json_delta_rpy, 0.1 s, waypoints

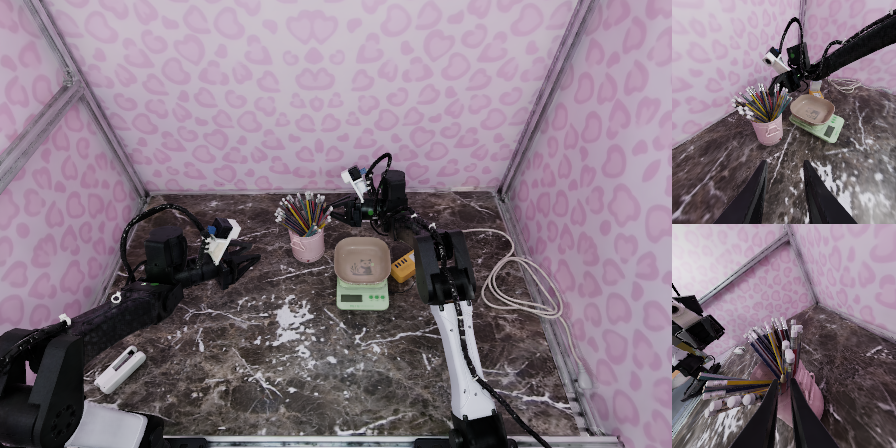R 549 -29 135, 3 100 -6, 87 -6 -50, 13. L 369 137 194, 56 -77 -31, -81 -59 0, 38. Camera -132 -66 886, 64 2 -76, 1 -100 -2

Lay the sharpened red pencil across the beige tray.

{"right": {"position": {"x": 0.0, "y": -0.1, "z": 1.9}, "rotation": {"roll": 0.3, "pitch": -0.6, "yaw": 0.1}, "grip": 0.00}, "left": {"position": {"x": -0.1, "y": 0.0, "z": 0.5}, "rotation": {"roll": 0.4, "pitch": 0.3, "yaw": -0.5}}}
